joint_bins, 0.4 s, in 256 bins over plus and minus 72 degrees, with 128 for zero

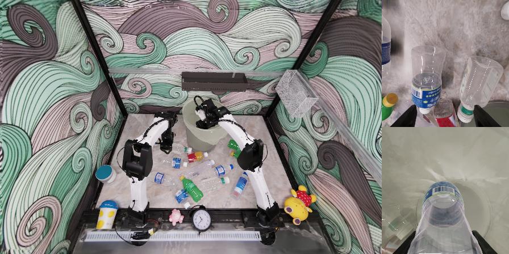R joints 30 140 142 -65 -4 0, 491 -4 161, 38 30 -88, 54 -84 -5, 59. L joints -16 114 100 -80 0 -106, 351 197 130, -5 2 -100, 100 -2 -5, 66. Camera -142 84 913, 64 -2 -77, 0 -100 2

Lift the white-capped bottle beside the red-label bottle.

128 128 127 128 127 128 205 113 119 118 130 128 122 185
